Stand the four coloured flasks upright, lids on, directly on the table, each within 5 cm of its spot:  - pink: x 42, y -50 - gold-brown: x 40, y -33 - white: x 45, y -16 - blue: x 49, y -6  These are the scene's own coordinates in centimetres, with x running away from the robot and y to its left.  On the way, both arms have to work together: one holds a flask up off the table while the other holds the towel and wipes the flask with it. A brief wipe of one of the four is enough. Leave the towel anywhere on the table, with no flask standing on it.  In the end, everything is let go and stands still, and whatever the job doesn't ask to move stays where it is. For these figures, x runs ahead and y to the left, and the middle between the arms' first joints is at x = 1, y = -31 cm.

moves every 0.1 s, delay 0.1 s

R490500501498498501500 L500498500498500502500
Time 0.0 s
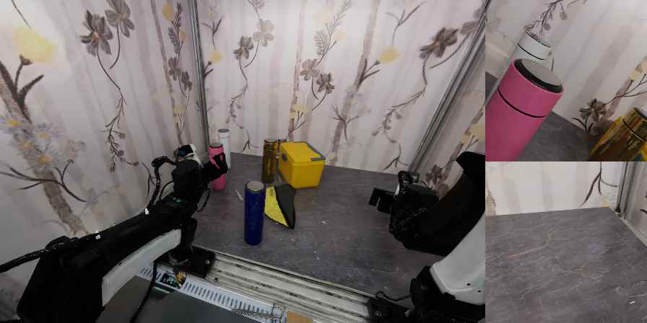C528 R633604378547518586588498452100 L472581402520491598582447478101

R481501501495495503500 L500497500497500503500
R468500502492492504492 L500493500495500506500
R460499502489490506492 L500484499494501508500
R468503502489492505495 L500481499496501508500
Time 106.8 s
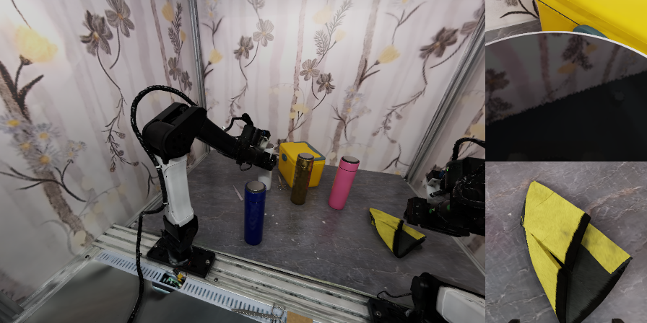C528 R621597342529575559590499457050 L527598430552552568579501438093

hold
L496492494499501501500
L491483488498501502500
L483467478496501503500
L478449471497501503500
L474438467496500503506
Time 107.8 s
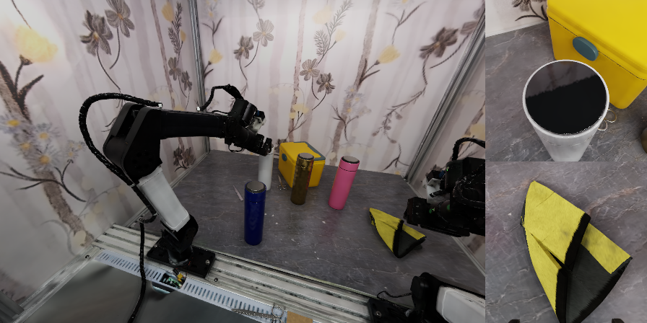C528 R621597342529575559590499457050 L516574417549558565579502439099

L470468443490505507500
L475474442492507506500
L479480444494508504500
L482486449495508504500
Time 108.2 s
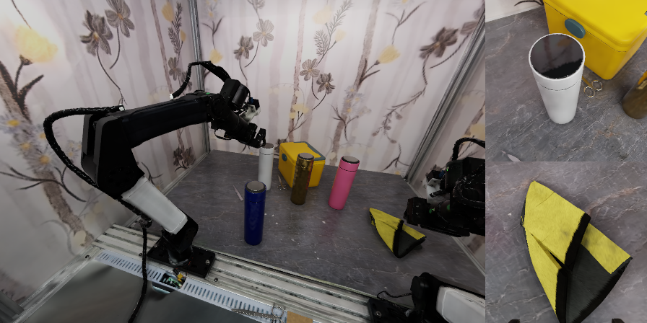C528 R621597342529575559590499457050 L508563403548564560577502436100

L483488451495508503500
L484484452497509502500
L485482453498510502500
L484483452498511501500
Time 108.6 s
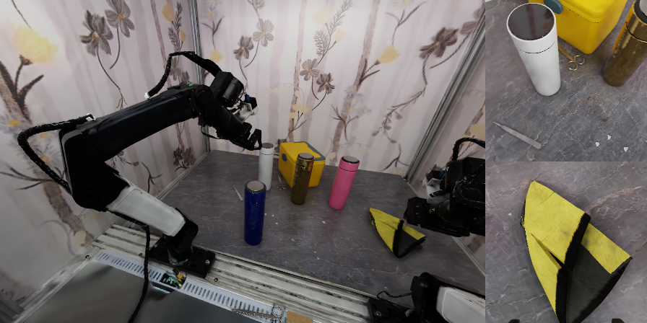C528 R621597342529575559590499457050 L504559389551568554572501430100

L484486451498512501500
L483490452498513502500
L483497451498515502500
L483502451498516502500
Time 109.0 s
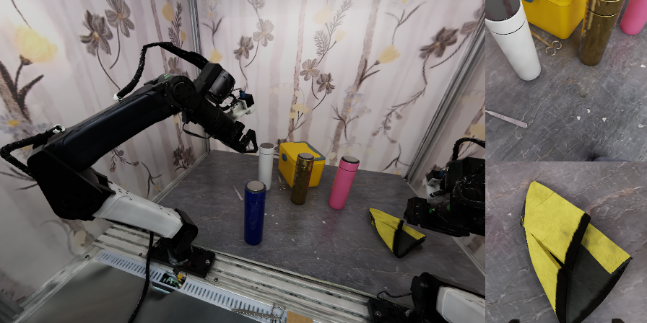C528 R621597342529575559590499457050 L501555375556568547563501422100

L484506454498516502500
L485516458498516502500
L486525465498515503500
L489528470498513504500
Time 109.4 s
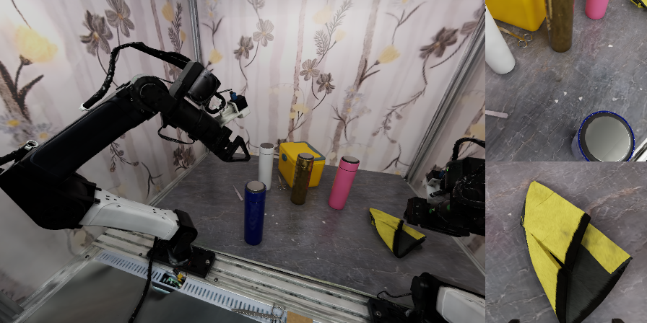C528 R621597342529575559590499457050 L496556362564567537550501413100

L492522476499511503500
L494517482499509501500
L494515488500506500500
L495514491500504500500
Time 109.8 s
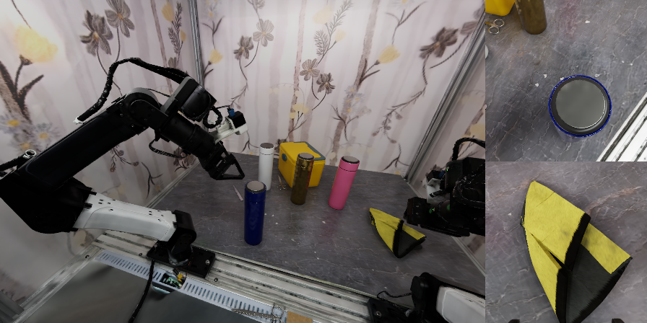C528 R621597342529575559590499457050 L494563354566570528539501408100

L497510491500505500500
L498508493500504499500
L498507494500503499500
L498507494501504498500
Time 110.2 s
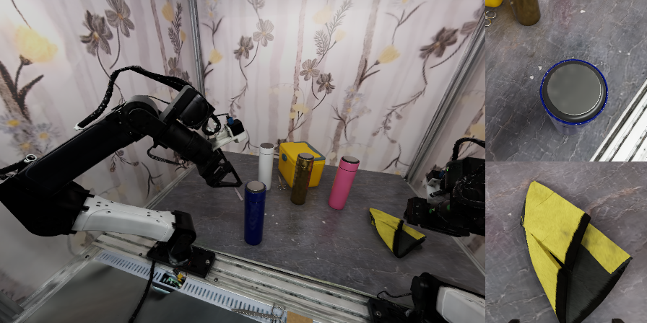C528 R621597342529575559590499457050 L493567352565571526536501407100

L499506493501504498500
L499503495501503498500
L501500497501503498500
hold
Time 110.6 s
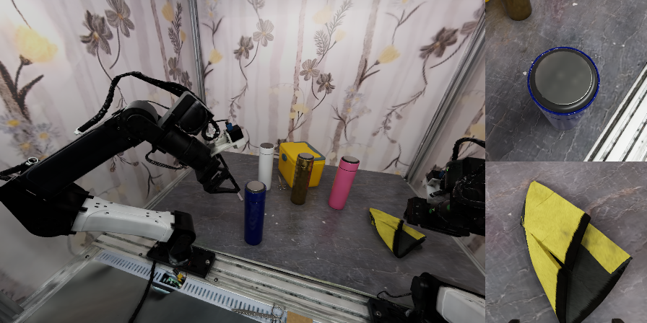C528 R621597342529575559590499457050 L493569350566572523532501405100

hold
L501498499
L501499499
L501498499
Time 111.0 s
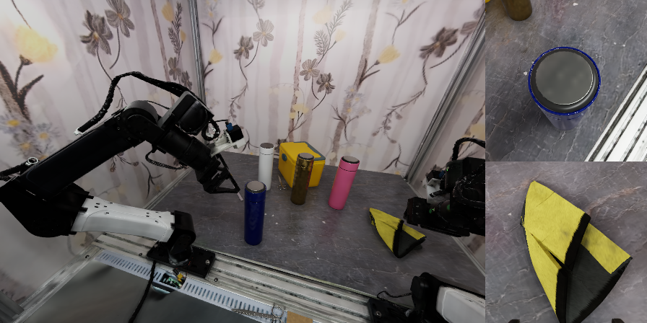C528 R621597342529575559590499457050 L493569351566572523532501405100

L501498499
hold
hold
hold
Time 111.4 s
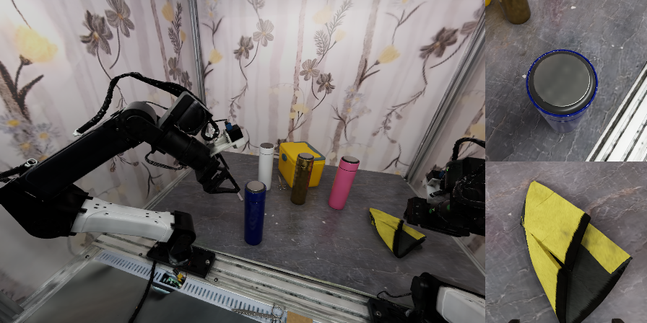C528 R621597342529575559590499457050 L493569350567570523531501405100

hold
hold
L504508502500499498500
L509515503501499496500
L517525506502499493500
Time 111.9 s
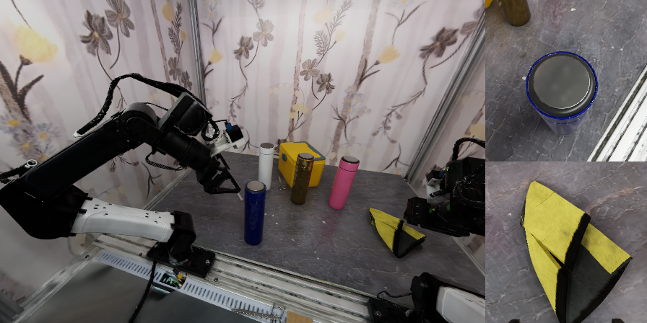C528 R621597342529575559590499457050 L493570350568570523531501405100

L523528508503499491500
L521518508502499491500
L524515509503499489500
L528514510504498486500
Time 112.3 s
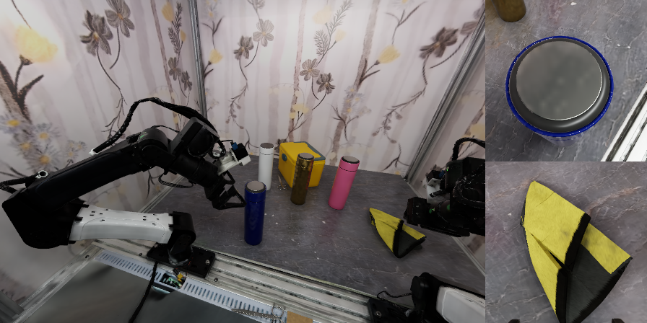C528 R621597342529575559590499457050 L498582352570567524531501405100

L523513508503499488500
L523513509503498489500
L524509509503498488500
L524513509503498488500
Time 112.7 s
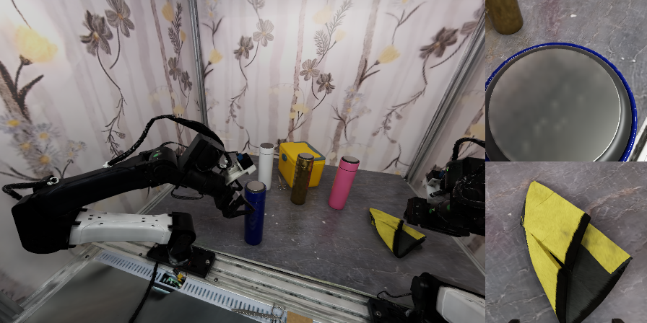C528 R621597342529575559590499457050 L504590354575561525531502405100

L522513509503498489500
L518503508503498489500
L515496507503498490500
L510491505502498492500
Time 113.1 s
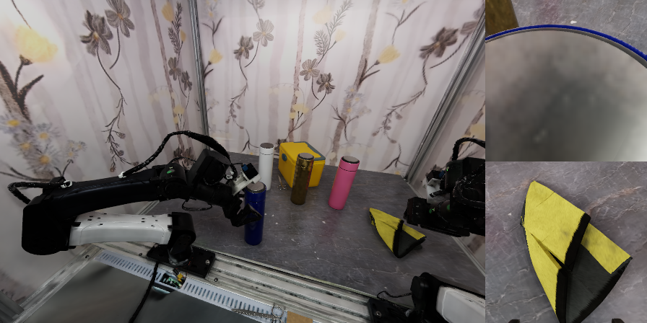C528 R621597342529575559590499457050 L509597356579556526531502405100

L507492503501498495500
L503494503500498497500
L502497502500498498500
L501498502
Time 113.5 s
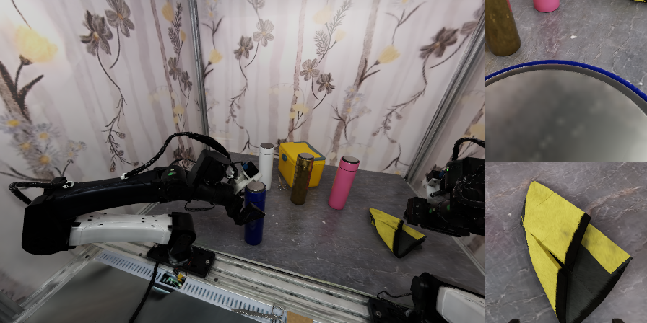C528 R621597342529575559590499457050 L511596356581552527531502405100

L501498501
L501499501499498499460
L500500501499498500460
L500500500499499500460
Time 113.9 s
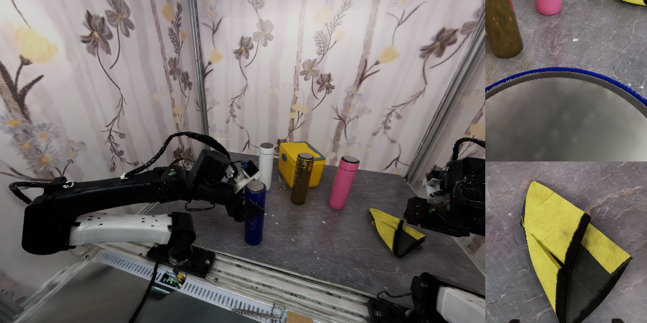C528 R621597342529575559590499457050 L511595357581551528532501405073

L500501500500499500460
L500501500500500500460
L500501500500500500460
L500496500
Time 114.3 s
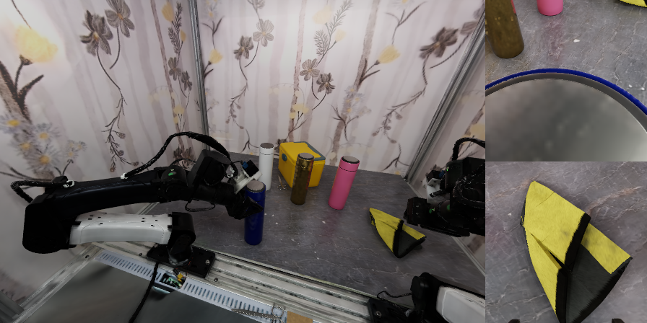C528 R621597342529575559590499457050 L511595357581550529533501406063

L500491500
L500482500
L500474500
L500467500
L501461500
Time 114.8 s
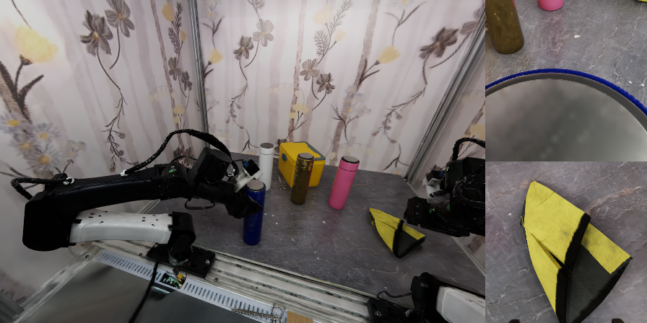C528 R621597342529575559590499457050 L510594357580553529533501406063

L502466500501501496490
L502474500501501496490
L501482500501501497490
L501485500501501497490
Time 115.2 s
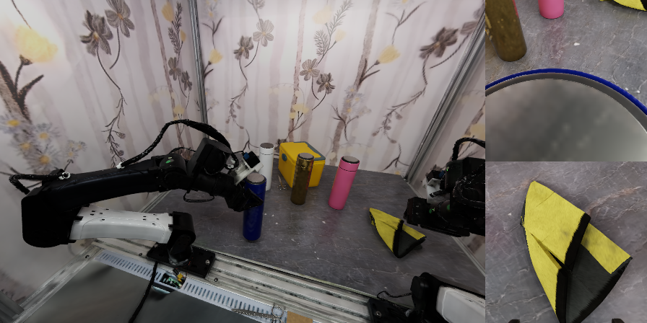C528 R621597342529575559590499457050 L510589357579554529533501406063

L502483500502501496490
L503483500502501496490
L503487500502501496490
L502492500
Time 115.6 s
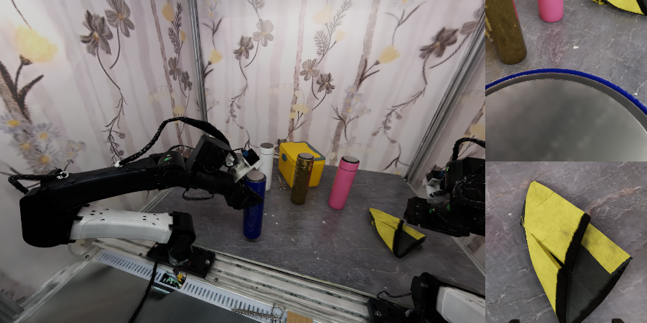C528 R621597342529575559590499457050 L510586357580552529533501406063

L501497500
L501498500
L501498501
L501498501
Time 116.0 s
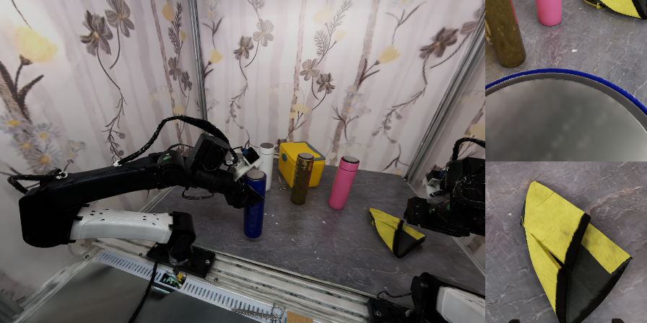C528 R621597342529575559590499457050 L511585356581552528533501405063

L501498501
L501498500
hold
hold
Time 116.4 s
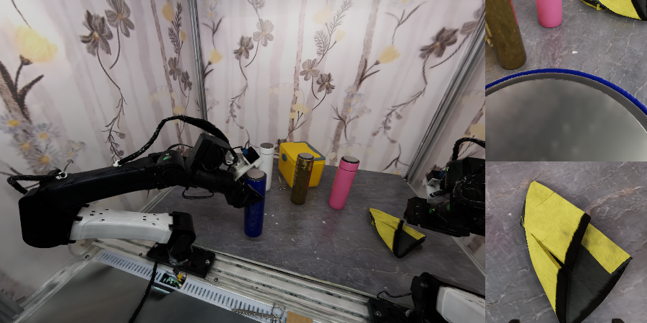C528 R621597342529575559590499457050 L511585357581551528532501405063

hold
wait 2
L500502501
L497501510499496501490
L495501518499492501490
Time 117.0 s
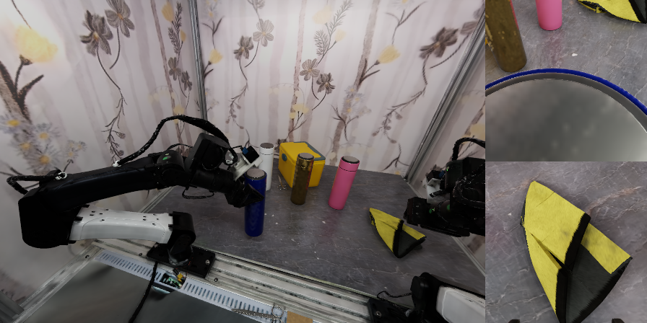C528 R621597342529575559590499457050 L511584357582550529533501406063

L492500531500487501490
L491499537500485501490
L494498530500488501490
L494495531500489500490
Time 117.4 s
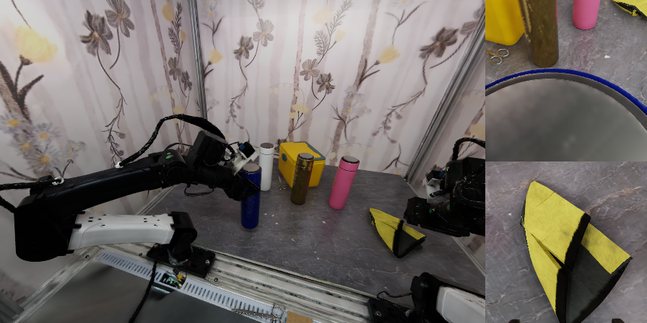C528 R621597342529575559590499457050 L508585365576551539545501411063

L494492533500489499490
L493490535501488498490
L493489538501488498490
L494489538502489498490
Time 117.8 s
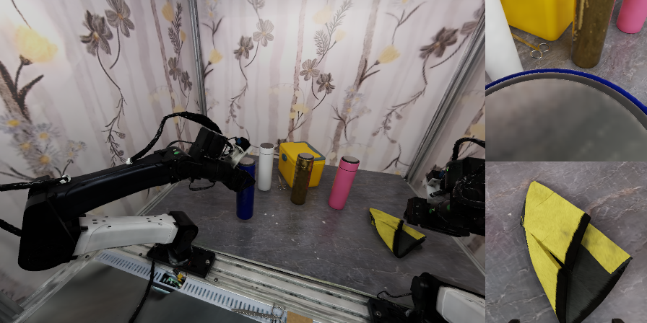C528 R621597342529575559590499457050 L504586378567553552561501421063

L495488539501490498490
L494487541502490498490
L494486542502491498490
L494487541503491498490
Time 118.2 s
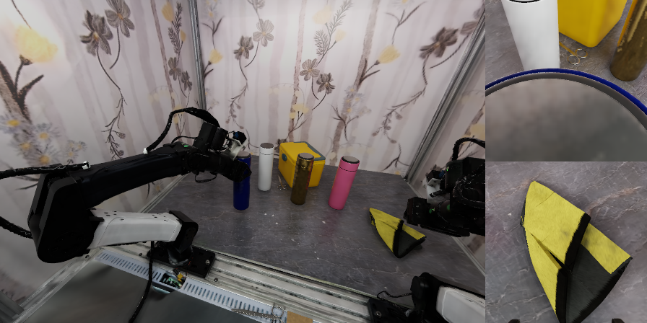C528 R621597342529575559590499457050 L500586391558555561572501431063

L495487541503492498490
L496486542503493498490
L495486542503494498490
L496487544503495498490
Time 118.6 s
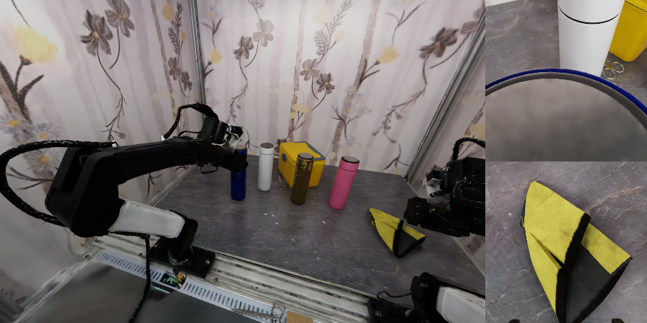C528 R621597342529575559590499457050 L497585405550555567580501439063

L498488544503496498490
L500489543503497498490
L503490544503498498490
L504490545503498498490
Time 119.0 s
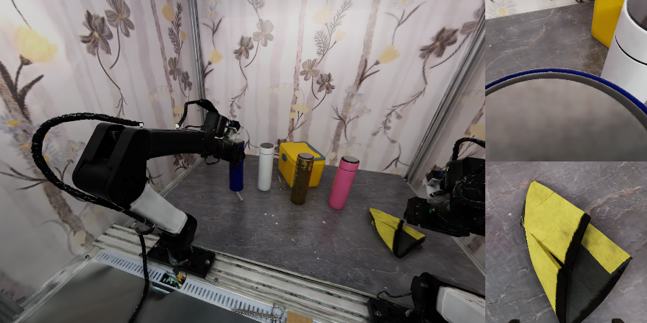C528 R621597342529575559590499457050 L495585418545555570584501445063

L505490544502499498490
L508491545
L510493545
L512495543502502499490
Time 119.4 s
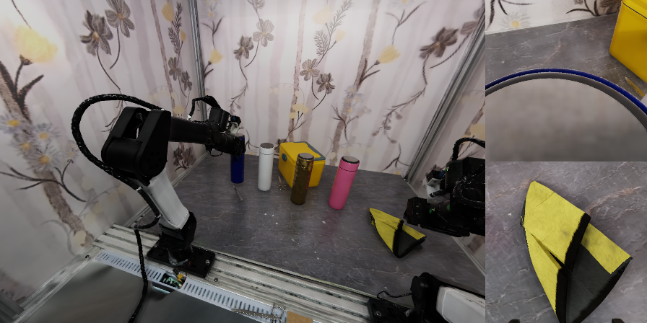C528 R621597342529575559590499457050 L496584433543554572586501448063

L511503540
L510508535
L509511531
L507507521
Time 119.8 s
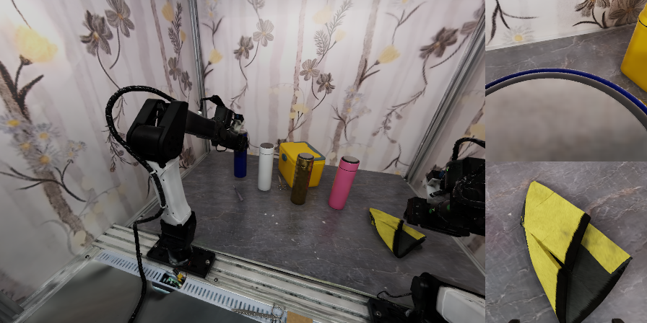C528 R621597342529575559590499457050 L499586445543554572585501448063

L505508514
L503507509502502498490
L503510508
L502515506
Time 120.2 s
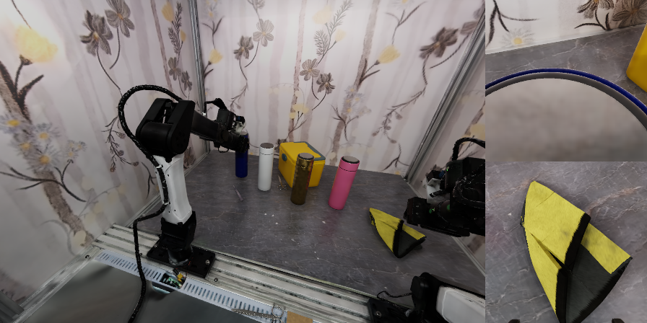C528 R621597342529575559590499457050 L500588449544552573585502448063

L502519504
L501522501497501500490
L500523499497501500490
L500523497497501500490
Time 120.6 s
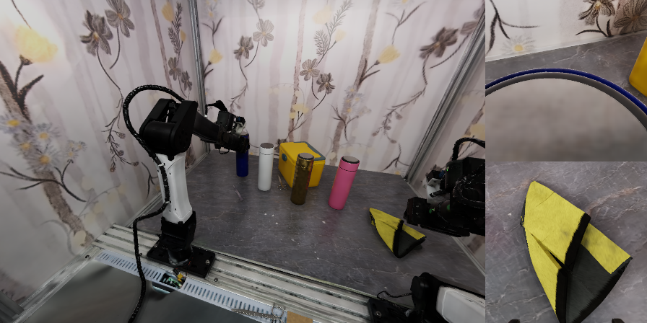C528 R621597342529575559590499457050 L501590451545550574585502447063

L499522497497501501490
L500519498497501501490
L500516498497501501490
L500515498497501500490
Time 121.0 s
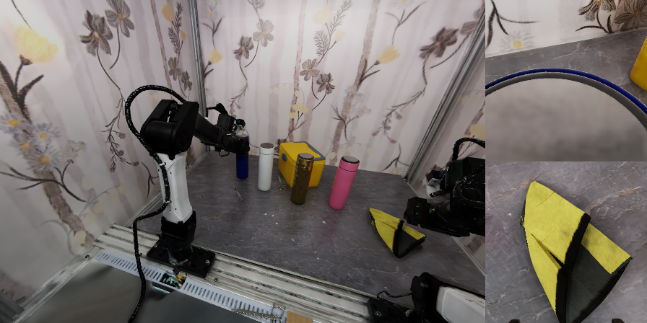C528 R621597342529575559590499457050 L501592451545550574585502447063

L499515497496501500490
L499515497496501501490
L499516497496501501490
L499515497496501501490
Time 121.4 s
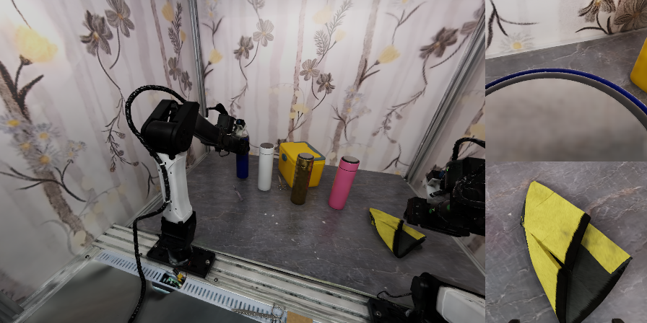C528 R621597342529575559590499457050 L501592451545550574585502447063

L499511497497501500490
L500504498
L500502499
L500502499
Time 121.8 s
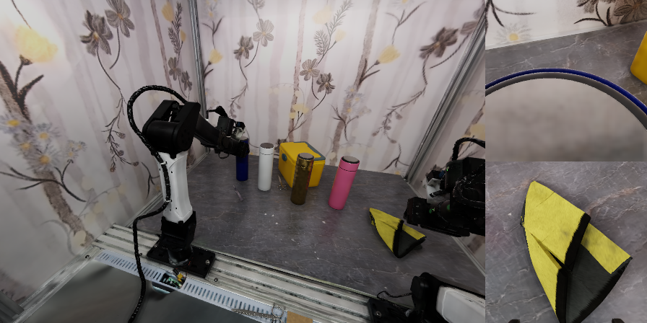C528 R621597342529575559590499457050 L500595451545552572584501446063

L500502499
L500502499
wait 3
L500502499
hold
hold
L500502499499500500531
L500501499499500500531
L500502499499500501527
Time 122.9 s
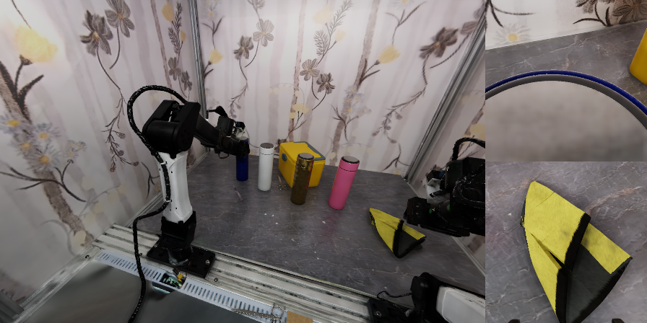C528 R621597342529575559590499457050 L501595451546552572584501446079

L499502499
L499502499
L499502499
L499502499
L495494493498499502500
L491485487497499503500
